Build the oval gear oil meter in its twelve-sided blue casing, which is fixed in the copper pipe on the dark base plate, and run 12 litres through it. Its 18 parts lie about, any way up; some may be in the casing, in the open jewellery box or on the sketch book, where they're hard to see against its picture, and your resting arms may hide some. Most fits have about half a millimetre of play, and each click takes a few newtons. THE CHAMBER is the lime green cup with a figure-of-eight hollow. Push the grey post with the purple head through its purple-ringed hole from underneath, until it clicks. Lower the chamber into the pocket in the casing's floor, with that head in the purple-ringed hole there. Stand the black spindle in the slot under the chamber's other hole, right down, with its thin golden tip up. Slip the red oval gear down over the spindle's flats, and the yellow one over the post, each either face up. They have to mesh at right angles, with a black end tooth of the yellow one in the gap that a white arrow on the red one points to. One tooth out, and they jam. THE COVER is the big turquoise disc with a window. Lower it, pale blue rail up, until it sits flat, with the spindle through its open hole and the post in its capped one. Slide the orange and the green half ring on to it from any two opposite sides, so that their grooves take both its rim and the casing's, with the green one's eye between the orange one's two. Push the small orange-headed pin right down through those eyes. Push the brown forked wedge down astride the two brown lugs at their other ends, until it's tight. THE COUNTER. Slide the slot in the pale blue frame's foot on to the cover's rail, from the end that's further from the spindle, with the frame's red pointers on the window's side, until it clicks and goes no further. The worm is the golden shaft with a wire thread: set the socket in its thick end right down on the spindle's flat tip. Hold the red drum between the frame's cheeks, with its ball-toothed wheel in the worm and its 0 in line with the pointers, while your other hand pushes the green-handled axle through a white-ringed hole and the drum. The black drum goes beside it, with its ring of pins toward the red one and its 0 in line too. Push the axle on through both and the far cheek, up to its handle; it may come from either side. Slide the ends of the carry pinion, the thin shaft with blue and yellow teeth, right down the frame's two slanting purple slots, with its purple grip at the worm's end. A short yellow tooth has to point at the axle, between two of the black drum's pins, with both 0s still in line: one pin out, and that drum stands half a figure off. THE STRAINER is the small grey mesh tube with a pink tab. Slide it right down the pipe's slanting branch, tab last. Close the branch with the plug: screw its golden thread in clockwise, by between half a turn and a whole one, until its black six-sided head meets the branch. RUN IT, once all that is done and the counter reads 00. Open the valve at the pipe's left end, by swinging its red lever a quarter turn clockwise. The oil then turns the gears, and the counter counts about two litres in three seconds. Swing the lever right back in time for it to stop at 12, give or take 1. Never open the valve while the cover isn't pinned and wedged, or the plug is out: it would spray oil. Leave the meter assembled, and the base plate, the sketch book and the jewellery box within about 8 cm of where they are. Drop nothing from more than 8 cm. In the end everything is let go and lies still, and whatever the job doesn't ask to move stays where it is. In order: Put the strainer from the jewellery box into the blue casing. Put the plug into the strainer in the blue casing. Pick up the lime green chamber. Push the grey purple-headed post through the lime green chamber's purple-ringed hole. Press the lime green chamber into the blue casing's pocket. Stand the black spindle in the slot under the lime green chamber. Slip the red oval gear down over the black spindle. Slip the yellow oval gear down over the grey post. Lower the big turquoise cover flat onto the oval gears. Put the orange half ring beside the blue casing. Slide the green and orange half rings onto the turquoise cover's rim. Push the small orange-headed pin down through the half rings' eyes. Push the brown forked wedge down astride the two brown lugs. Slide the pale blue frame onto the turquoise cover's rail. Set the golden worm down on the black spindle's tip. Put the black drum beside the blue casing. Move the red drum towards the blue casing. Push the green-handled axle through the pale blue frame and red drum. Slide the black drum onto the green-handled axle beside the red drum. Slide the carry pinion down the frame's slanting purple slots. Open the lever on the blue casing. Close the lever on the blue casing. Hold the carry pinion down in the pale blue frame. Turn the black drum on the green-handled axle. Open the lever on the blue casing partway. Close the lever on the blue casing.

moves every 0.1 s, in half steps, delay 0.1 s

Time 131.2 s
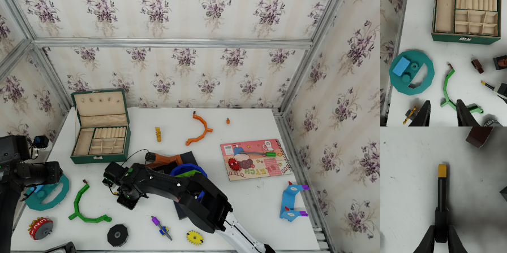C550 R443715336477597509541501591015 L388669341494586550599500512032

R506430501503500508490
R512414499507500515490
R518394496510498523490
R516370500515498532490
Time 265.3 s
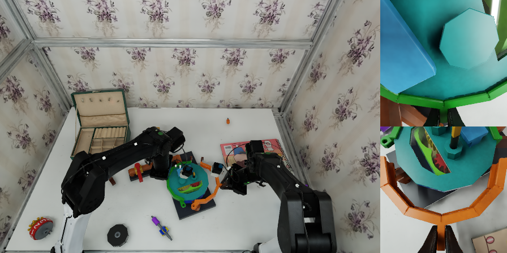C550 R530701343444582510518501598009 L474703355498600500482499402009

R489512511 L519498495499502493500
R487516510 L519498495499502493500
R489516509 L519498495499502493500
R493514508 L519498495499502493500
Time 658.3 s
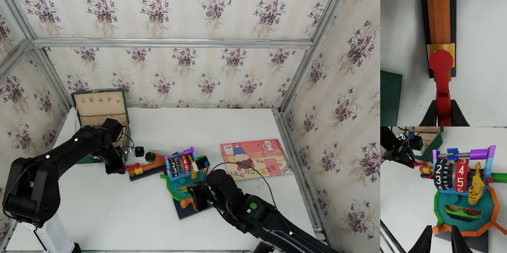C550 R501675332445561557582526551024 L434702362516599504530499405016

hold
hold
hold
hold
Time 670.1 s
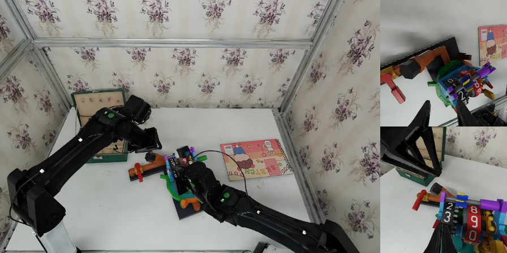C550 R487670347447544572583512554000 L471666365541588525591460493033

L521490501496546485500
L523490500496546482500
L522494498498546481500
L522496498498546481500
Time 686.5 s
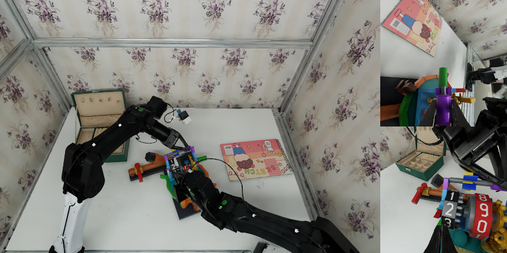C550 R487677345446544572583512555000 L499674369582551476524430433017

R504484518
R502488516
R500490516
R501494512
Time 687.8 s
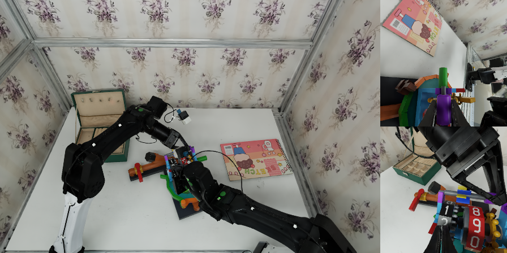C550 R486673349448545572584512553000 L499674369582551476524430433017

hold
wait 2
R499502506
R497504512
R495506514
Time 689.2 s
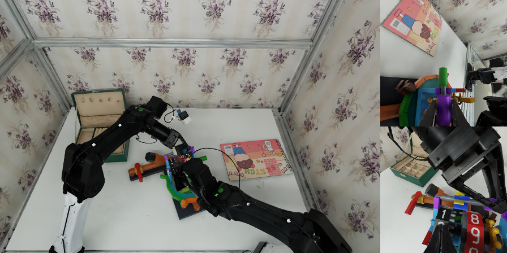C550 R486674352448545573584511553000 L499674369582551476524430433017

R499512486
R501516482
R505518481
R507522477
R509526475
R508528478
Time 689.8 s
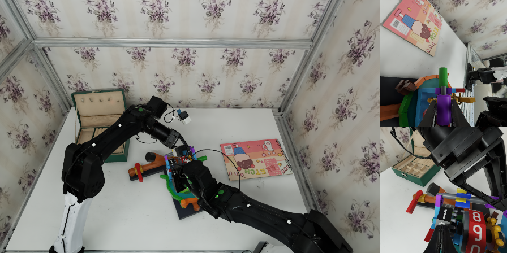C550 R486675351447544572583511554000 L499674369582551476524430433017

R510530480
R511532481
R510536480
R510538480
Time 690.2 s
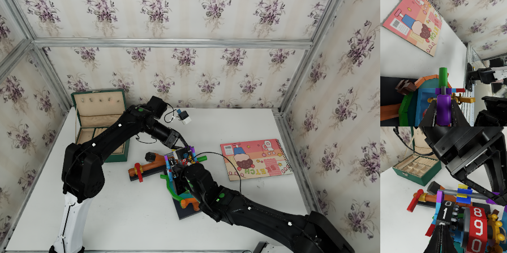C550 R486676350446543573583511554000 L499674369582551476524430433017

R510540480
R510544480493502498500
R511548479492502496500
R512550480492502496500
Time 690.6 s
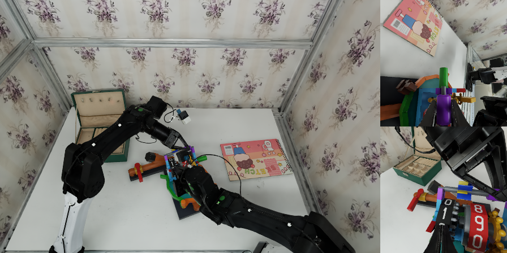C550 R486677349446541573583511554000 L499674369582552476524430432017

R511552481492502496500
R512552483492502496500
R510554484492502496500
R510550490493502495500
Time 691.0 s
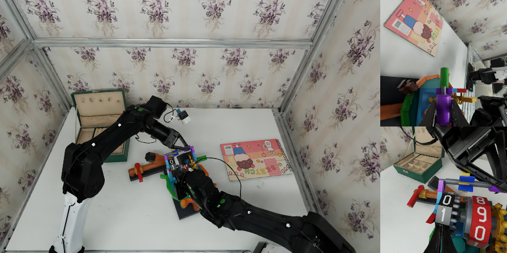C550 R486679347446541573583512555000 L499674369582552476524431432017

R509554493493504495500
R509554493492504493500
R509552493491504492500
R509552493488502491500
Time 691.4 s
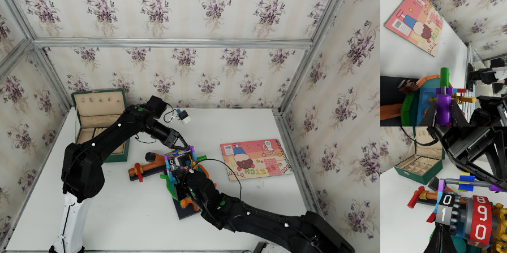C550 R486680347445539574583512555000 L499674370582552477524431432017

R509552493488502491500
R509552493488502491500
R508552491488502491500
R510552490488502491500
R508552491488502491500
R507536489492502493500
R504518489495500497500
R503508495497500500500
R503498500500500500500
R502498496
R499496488
R500498487486502495500
R504498489474506490500
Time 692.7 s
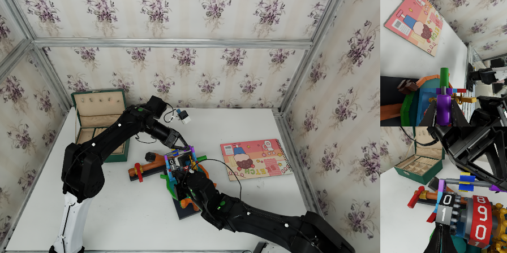C550 R486680347445540574583512555000 L499674369582552476524431432017

R509500488464508483500
R513506485460510481500
R518522481453510476500
R521538476449510474500
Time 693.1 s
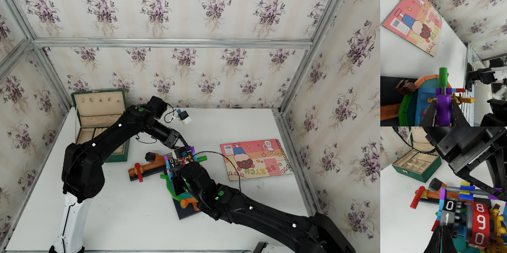C550 R485674348450551570585514551000 L499674369582552476524430433017

R520544477458508479500
R521542476470506485500
R521536481481504489500
R513524487488504494500
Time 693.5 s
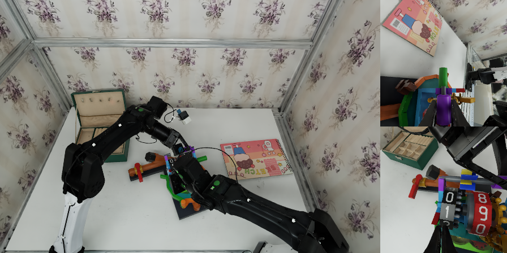C550 R486677345456566561587514547000 L499674369582552476524430433017

R508514494493504498500
R505508496
R503504498
hold
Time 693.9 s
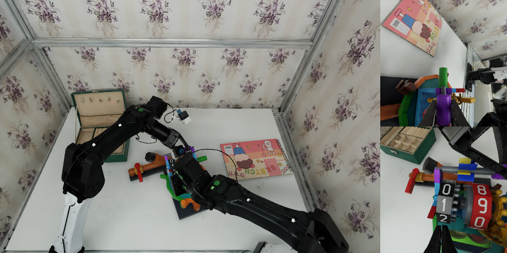C550 R488679344458569559588514546000 L499674369582552476524430433017

hold
hold
hold
R497502502498500497500
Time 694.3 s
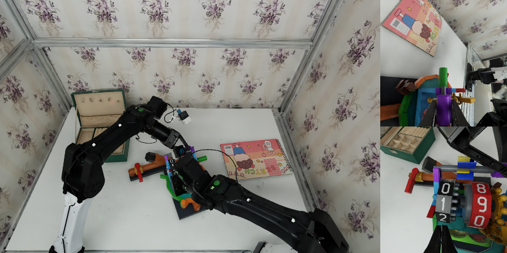C550 R488679344458569559588515545000 L499674369582551476524430433017

R494502505495502491500
R495502509497502492500
R500502513498504494500
R507504512
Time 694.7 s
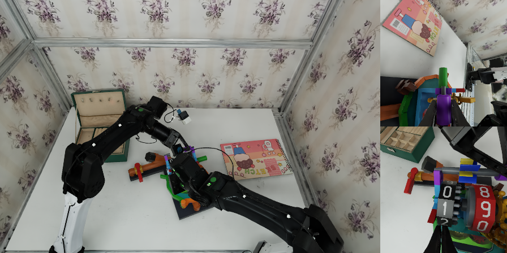C550 R487680345460571558588514545000 L499674369582551476524430433017

R503504510
R503500510
R503498510
R501500507504502499500
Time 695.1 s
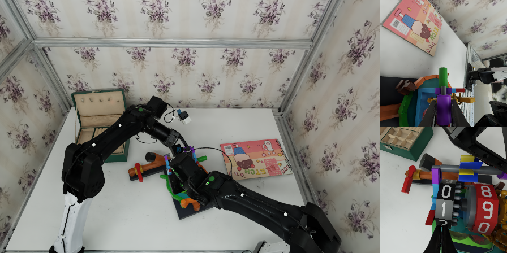C550 R487681346461573557589513544000 L499674369582551476524430433017

R500502503506500501500
R501506502508500501500
R501510502508500501500
R504510502511502501500
R502504506514502505500
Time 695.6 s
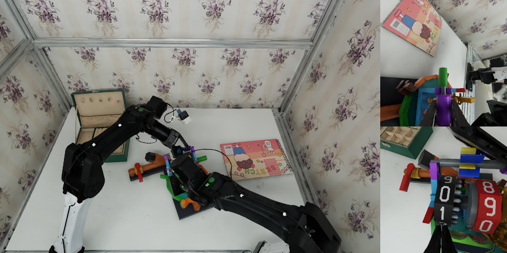C550 R487683345461573556589513544000 L499674369582551476524430432017

R502500506521502507500
R501496507527502509500
R499492508531502511500
R496486508534502511500
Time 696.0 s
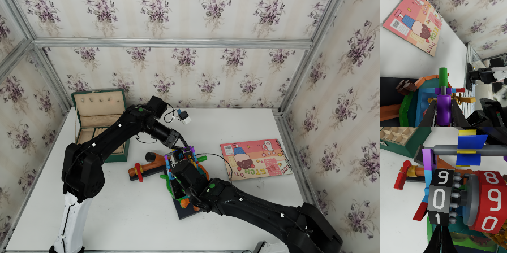C550 R488687345461570560589512544000 L499674369582551476524430432017

R496484511535500513500
R494482512535500513500
R494482512535500513500
R493480513535500513500
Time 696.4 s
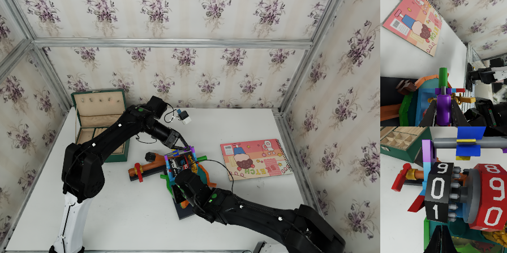C550 R488690345459561567589510545000 L499674369582551476524430432017

R494480512535500513500
R494482512535502513500
R494486512534502511500
R494490512534502511500
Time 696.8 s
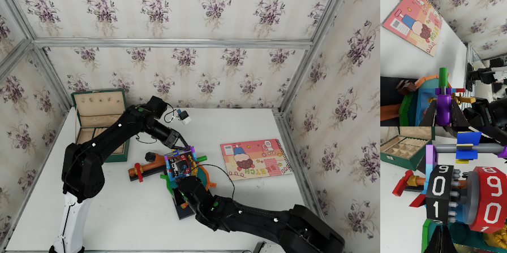C550 R488690346456550574588509547000 L499674369582551476524430432017

R496486511527502509500
R496480508521502507500
R495474507517500505500
R500482503512500503500
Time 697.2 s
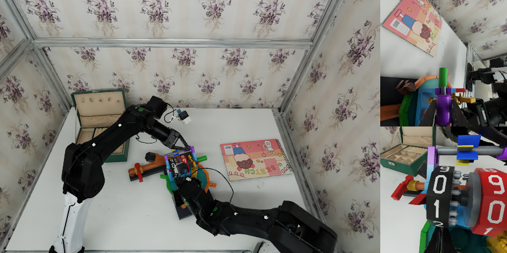C550 R487691347454542578588508547000 L499674369582551476524430432017

R501486502510500500500
R501488502510500503500
R500488503508502501500
R500488503507502502500
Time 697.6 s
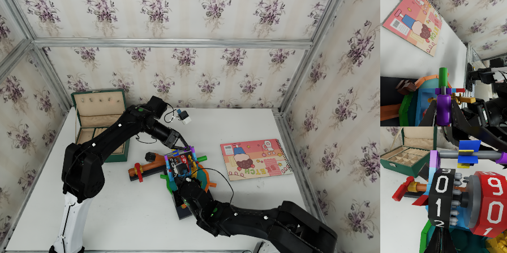C550 R487690347454541579588507548000 L499674369582551476524430432017

R500490503
R500492503
R500492503
R500492503
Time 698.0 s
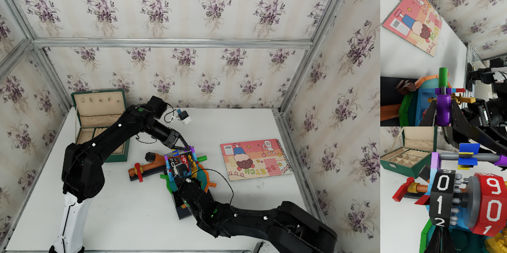C550 R487690347454539580588505548000 L499674369582551476524430432017

R500494503
R500494503
R500494503
R500494503
R500494503
R500494503
R500494503
R500496503
R500496503
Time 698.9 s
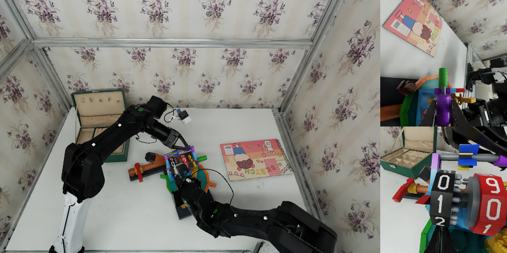C550 R487689347454539580588506547000 L499674369582551476524431432017

R498496501
R498496501
R497496500
R498496501
R499500498
R501504494499500498500
R503504488
R506504485
R511494479497496502500
R516484475497494505500
R516472475488494501500
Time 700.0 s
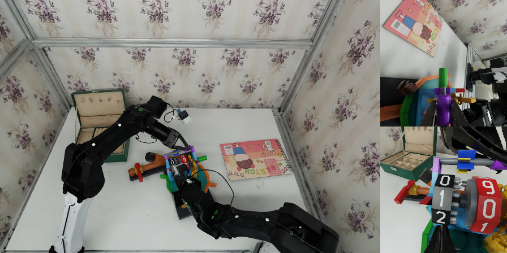C550 R487687346454536581588506547000 L499674369582551476524431432017

R511476479479494493500
R505490486468492482500
R499500493461492477500
R503516500458492472500
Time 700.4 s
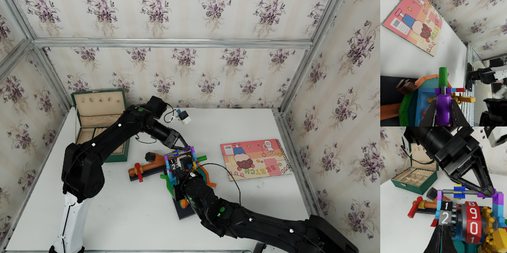C550 R487672347452530582587512547000 L499674369582552476524430433017

R504528502455490472500
R503546500458490472500
R502564496461490472500
R500574487462490474500
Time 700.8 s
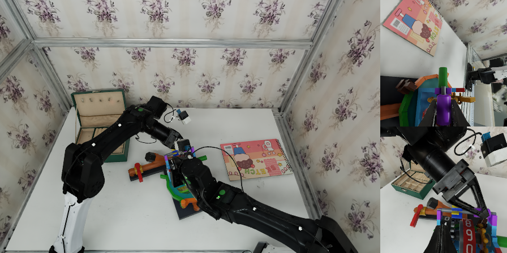C550 R486663352453537580588514545000 L499674369582552476524430433017

R502570486466490476500
R503558485471490482500
R503554488475492484500
R501554489478492484500
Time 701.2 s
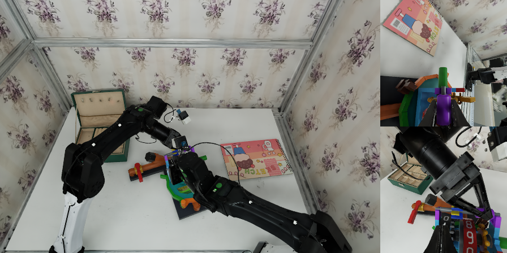C550 R485666354454544577588512546000 L499674369582552476524430433017

R499554493479492486500
R501552489479492486500
R503548485480492488500
R501542482481492489500
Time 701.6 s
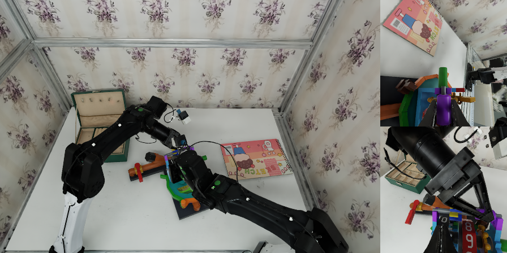C550 R485667355455546576588512545000 L499674369582552476524430433017

R502542480483492488500
R502542480483492488500
R502542480483492488500
R504540482483492488500
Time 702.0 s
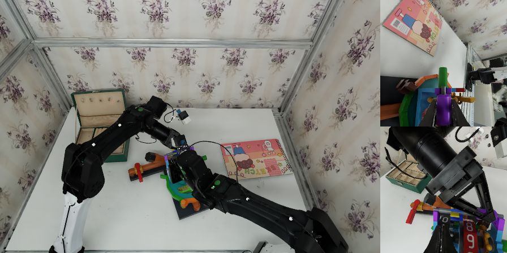C550 R485668355454547575588513546000 L499674369582552476524430433017

R506536485486494488500
R507528489488498491500
R505518491492500493500
R503510495496500495500
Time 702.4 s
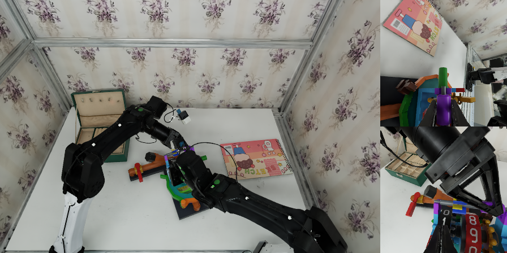C550 R485672353454553571587512547000 L499674369582551476524430433017

hold
hold
hold
R498496501
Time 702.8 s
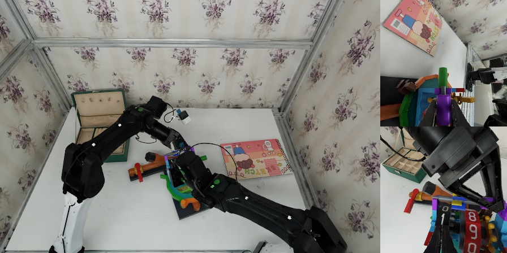C550 R486673353455555570587512547000 L499674369582551476524430433017

R500496503
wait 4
R497500505496500498500
R493502511492500496500
R493504513488500494500
R497512512484500492500
R502516506484500492500
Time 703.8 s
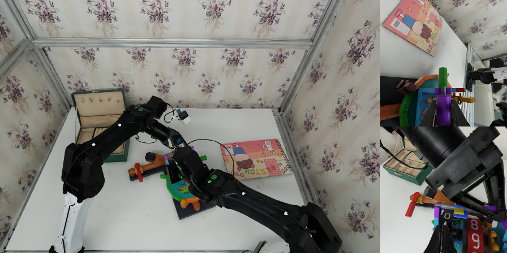C550 R484671355455556569587512547000 L499674369582551476524430433017

R504522499484500492500
R508526494484500492500
R508524494485502494500
R506522495489502496500
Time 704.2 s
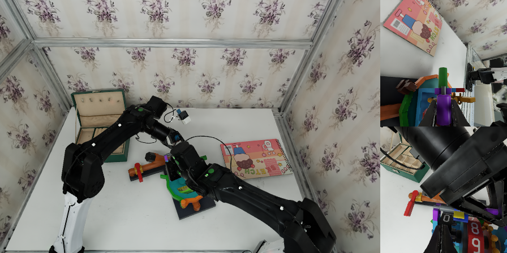C550 R483672356457561566588511547000 L499674369582551476524430433017

R506518495493502498500
R506516495494502499500
R505514491500500500500
R503512485504500502500
R505514481511500504500
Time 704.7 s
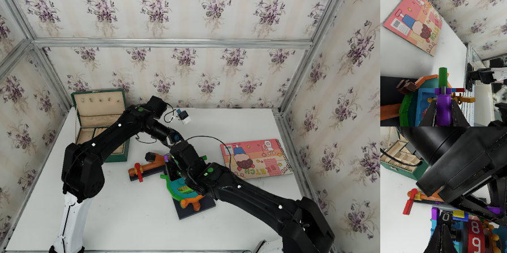C550 R484673356458563565588511546000 L499674369582551476524430433017

R510508480515500506500
R511508479517500505500
R511508481517500505500
R509508483518502504500
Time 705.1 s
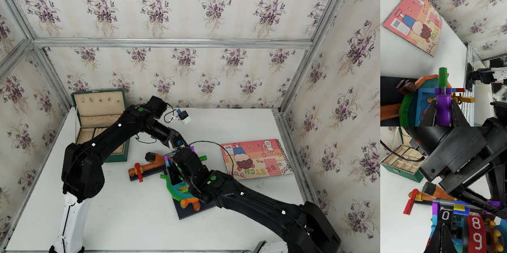C550 R484674354455557569587512547000 L499674369582551476524430433017

R509510483517502502500
R510512484517502502500
R510512484517500502500
R510514484518500504500
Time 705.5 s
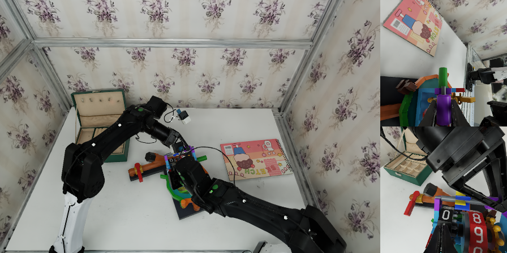C550 R484674352453549574587511548000 L499674369582551476524430433017

R512514483520500502500
R512516486520502502500
R512516486518502501500
R512518486517502502500
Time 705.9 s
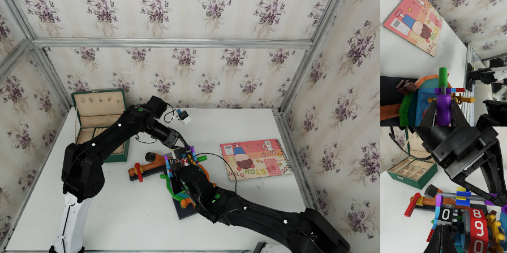C550 R485675351452540578587510549000 L499674369582551476524430433017

R512520486517502502500
R512522486517502502500
R512522486516502500500
R511524489517502499500
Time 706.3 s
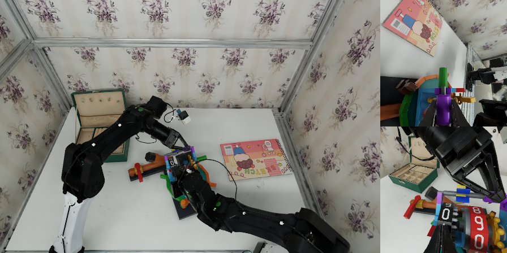C550 R485676349450531581586508550000 L499674369582551476524430433017

R511522491518502501500
R511524491518502501500
R510528490516502500500
R510530490516502500500
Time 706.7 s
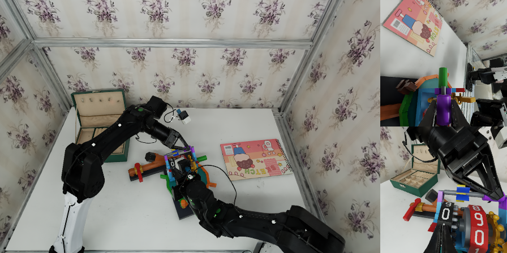C550 R486677348450521584586507550000 L499674369582551476524430433017

R511534491514502499500
R510536490513500497500
R511540489513500495500
R511540489507500492500
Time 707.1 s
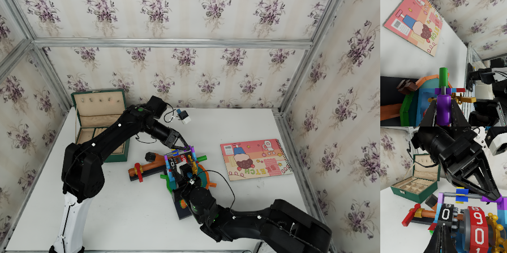C550 R486677348450510586586506550000 L499674369582552476524431432017

R511538491503500490500
R500500500500500500500
R500500500500500500500
hold
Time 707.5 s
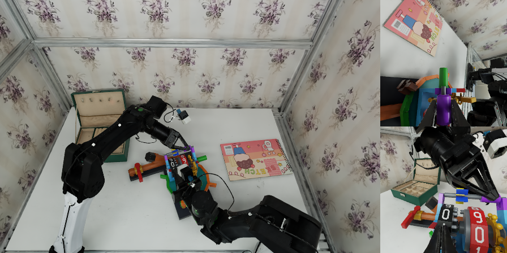C550 R486677348449505586586505550000 L499674369582552476524431432017

R503506498
R503506498
R503506498
R503506498
R503506498
R503506498
R503506498
R503504498
R503502495
R505500493
R505496491
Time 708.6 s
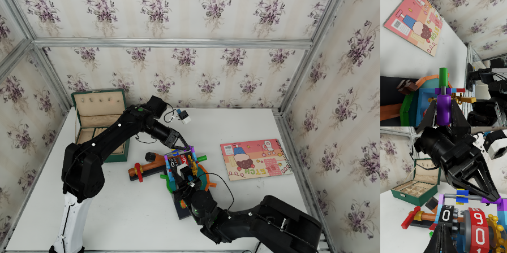C550 R486677348450505586586505550000 L499674369582552476524431432017

R504492489
R503488488
R505490493491500495500
R507492502480500488500
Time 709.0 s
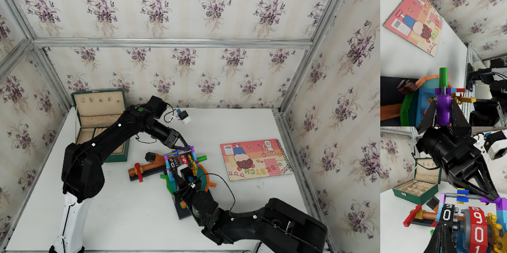C550 R486676347449507586586505551000 L499674369582552476524430432017

R509490508470500485500
R505492513465498482500
R503508513465498482500
R497522510465498482500
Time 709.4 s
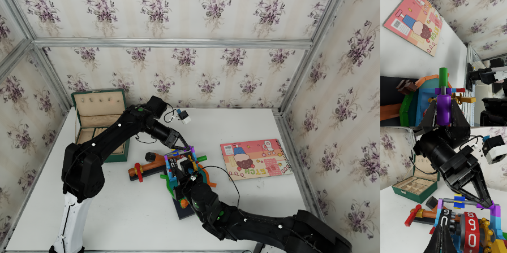C550 R487671348450517585586505550000 L499674369582552476524430432017

R495524509468496485500
R493512511471498489500
R494502512478498494500
R493500511479498496500
